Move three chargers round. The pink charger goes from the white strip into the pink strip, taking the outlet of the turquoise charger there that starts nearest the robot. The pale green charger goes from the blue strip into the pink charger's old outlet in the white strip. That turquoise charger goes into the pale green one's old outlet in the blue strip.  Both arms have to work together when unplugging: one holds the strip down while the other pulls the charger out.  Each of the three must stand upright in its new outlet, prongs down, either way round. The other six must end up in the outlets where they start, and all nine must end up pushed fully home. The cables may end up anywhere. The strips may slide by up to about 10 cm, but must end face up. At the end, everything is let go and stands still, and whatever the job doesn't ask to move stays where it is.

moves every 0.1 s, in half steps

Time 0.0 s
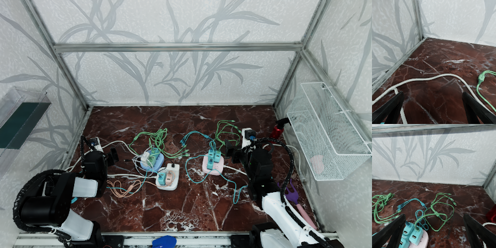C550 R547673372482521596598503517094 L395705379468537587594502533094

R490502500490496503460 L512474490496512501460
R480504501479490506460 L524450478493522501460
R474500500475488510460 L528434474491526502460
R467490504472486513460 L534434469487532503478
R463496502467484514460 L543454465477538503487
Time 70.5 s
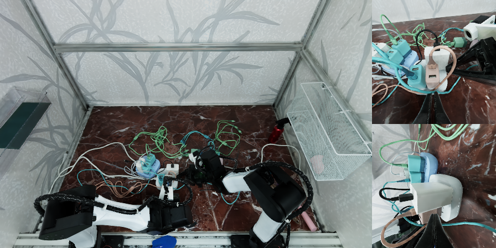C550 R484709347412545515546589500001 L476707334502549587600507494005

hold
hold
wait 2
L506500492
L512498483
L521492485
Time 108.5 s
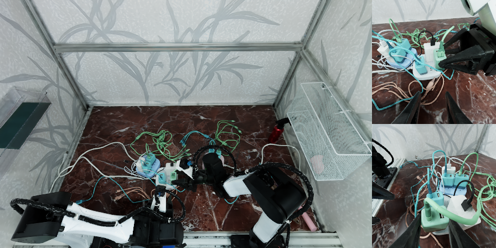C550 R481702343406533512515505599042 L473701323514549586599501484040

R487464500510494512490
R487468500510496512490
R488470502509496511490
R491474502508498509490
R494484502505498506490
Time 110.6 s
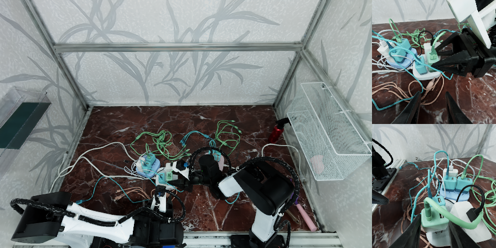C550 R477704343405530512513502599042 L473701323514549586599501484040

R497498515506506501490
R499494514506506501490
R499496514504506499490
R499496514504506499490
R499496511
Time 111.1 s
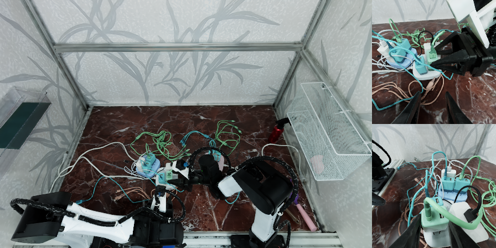C550 R477704344405529514515501599042 L473701323514549586599501484040

R499498508
hold
hold
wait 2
R497502497
R495506497
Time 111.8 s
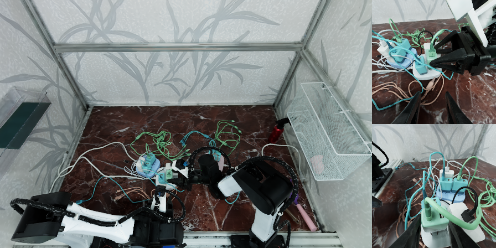C550 R476704345406530515516500599042 L473701323514549586599501484040

R495508497
R497512500
R498514501
R497516500
R497518500
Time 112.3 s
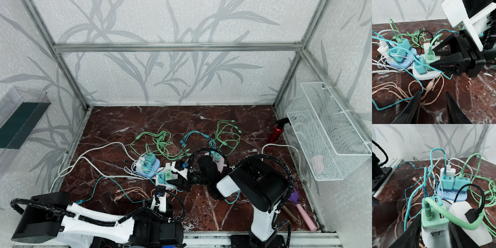C550 R476706345406530515516500599042 L473701323514549586599501484040

R498520501
R500514500
R500508500
R502508499
R502508499
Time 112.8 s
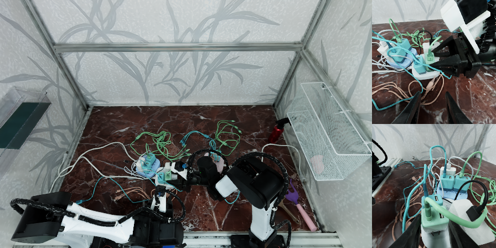C550 R475707345406529515516499599042 L473701323514549586599501484040

R502508499
R502508499
R503508497
R503508497
R503508497
R503508497
R503508497
R503508497
R503508497
R503508497
R503508497
R502508496
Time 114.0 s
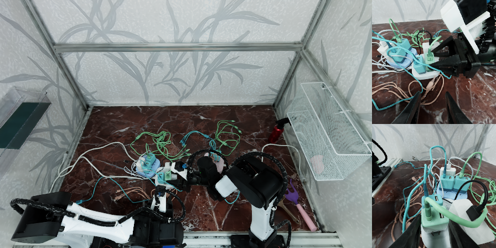C550 R475707345405528516516499599042 L473701323514549586599501484040

R503508497
R502508496
R503508497
R503506497
R503506497
R503506497
R502506496
R502506496
R503506497
R502506499
R506526495491500492490
R511546491484502487490
R516566487479502481490
R520586484473504476490
R524602478466504471490
R527612476462504466490
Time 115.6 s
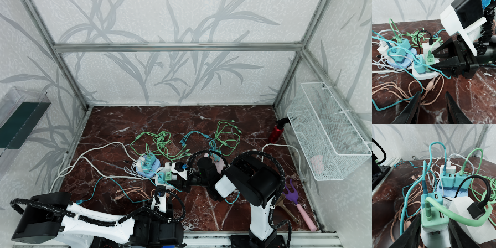C550 R475708345405529515516499599042 L473701323514549586599501484040

R527610476462504466490
R528610474462504466490
R530610473462506466490
R530610473464506465490
R524580478473504473490
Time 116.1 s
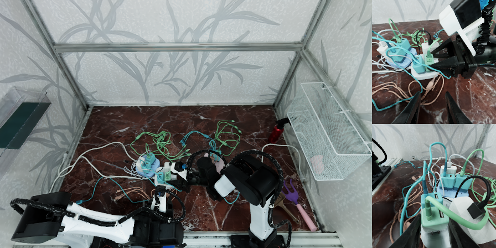C550 R475708345405528515515499599042 L473701323514549586599501484040

R516552485483502483490
R509524492492502491490
R502494499501500502490
R502498496
R503500497
R502500499
hold
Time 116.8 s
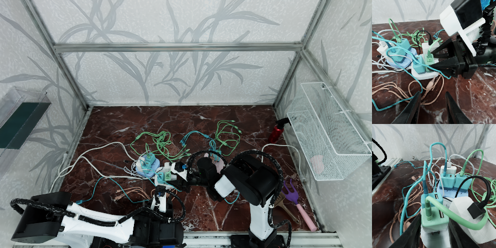C550 R475708345405528515516499599042 L473701323514549586599501484040

hold
R500500500500500500514
R500500500500500500506
R507500499500500500505
R511488504504500505500
R527478501507498505500
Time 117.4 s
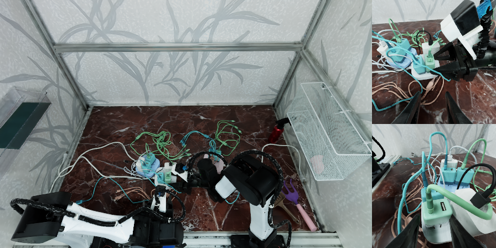C550 R477712344407532516517502598048 L473701323514549586599501484040

R538472500508496506500
R528462503510494510500
R519444505516492513500
R514440501517490515500
R517442499516492513500
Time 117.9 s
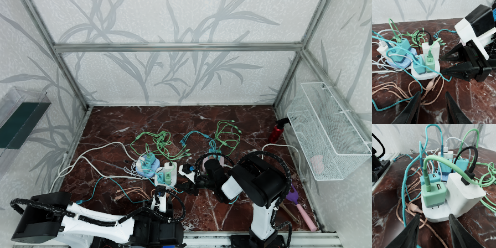C550 R484713344407534516519505598048 L473701323514549586599501484040

R516444500516492513500
R510448500516492513500
R508450501516492513500
R508452501514492511500
R508450501514492511500
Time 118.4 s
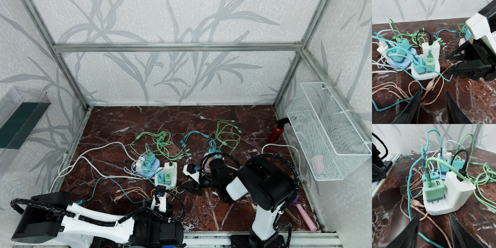C550 R488711343407534516519505598048 L473701323514549586599501484040

R505450503516492510500
R500454503516492510500
R497458503514492511500
R494460502514492511500
R495460504514492511500
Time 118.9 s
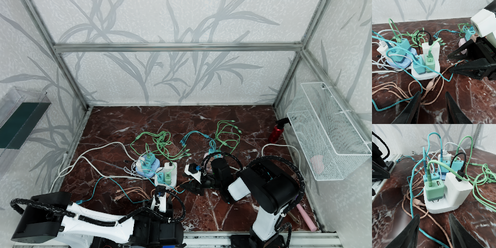C550 R489710342407533516518505598048 L473701323514549586599501484040

R494460505514492511500
R495460507516494510500
R492462506516494510500
R492466506513496510500
R494478508509498505500
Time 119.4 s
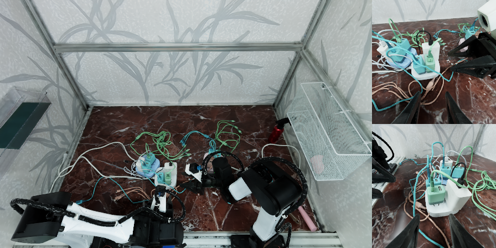C550 R489707342405529514515501599048 L473701323514549586599501484040

R496486508505500503500
R498490507
R498494507
R498498504
hold
